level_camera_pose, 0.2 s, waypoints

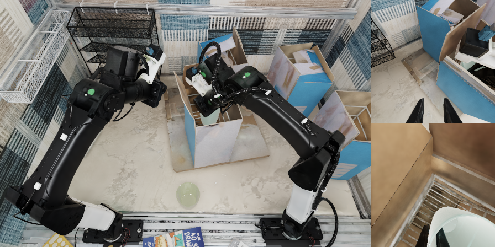R 41 597 478, -35 85 40, 75 0 66, 9. L -86 490 466, 42 61 67, 85 -1 -53, 25. Camera 861, -2 83 56, 100 2 0
R510649370465585540575500566009 L479623366542561567585499447025

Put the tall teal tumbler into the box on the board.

R510649369466586539575500566028
